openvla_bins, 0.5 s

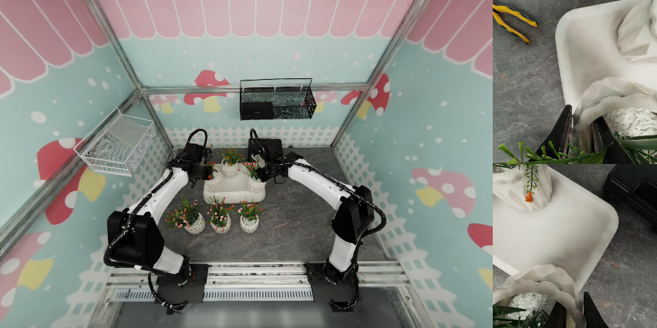R 74 50 773, -28 22 93, 81 -47 35, 17. L -201 49 775, 5 15 99, 99 10 -6, 16. Camera 796, 0 -63 -77

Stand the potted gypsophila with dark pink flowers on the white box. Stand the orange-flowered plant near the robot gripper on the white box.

128 130 130 129 129 127 111 128 129 130 129 128 129 110
